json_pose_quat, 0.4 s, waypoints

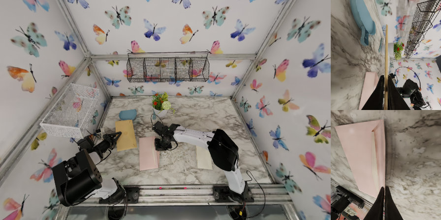R 238 99 38, -6 36 -93, 13 -92 -36, 1. L 306 350 117, 80 -57 -21, 10 -21 97, 5. Camera -52 60 796, 63 0 -77, -1 -100 0
{"right": {"position": [0.238, 0.099, 0.038], "rotation": [0.184, -0.980, -0.072, 0.017], "gripper": 0.001}, "left": {"position": [0.306, 0.350, 0.117], "rotation": [0.541, 0.711, 0.316, 0.320], "gripper": 0.005}}

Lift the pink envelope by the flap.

{"right": {"position": [0.239, 0.095, 0.055], "rotation": [0.186, -0.980, -0.063, 0.016], "gripper": 0.000}, "left": {"gripper": 0.000}}
